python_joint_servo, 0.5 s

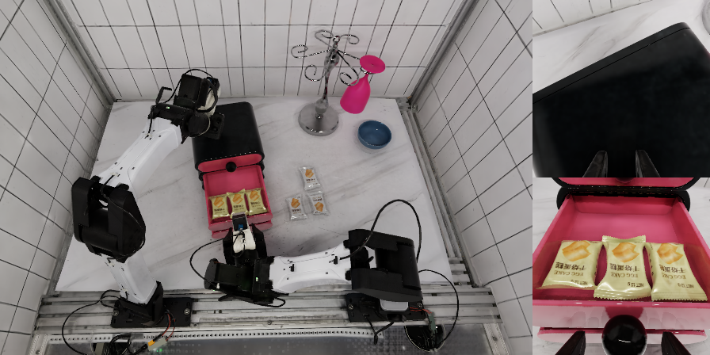R joints 84 108 62 -14 60 56, 187 71 100, 89 15 -43, 17 -98 1, 55. L joints -18 104 93 -39 -1 -1, 469 149 201, 60 -19 -78, -31 -95 0, 22. Camera -109 22 884, 50 -2 -86, -3 -100 1
right.servo_j([1.462, 1.893, 1.074, -0.240, 1.055, 0.983])
right.gripper.move(0.055)
left.servo_j([-0.320, 1.820, 1.628, -0.686, -0.010, -0.012])
left.gripper.move(0.022)

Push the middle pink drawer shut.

right.servo_j([1.284, 1.996, 1.030, 0.386, 1.023, 0.553])
right.gripper.move(0.066)
left.servo_j([-0.322, 1.848, 1.611, -0.706, -0.006, -0.008])
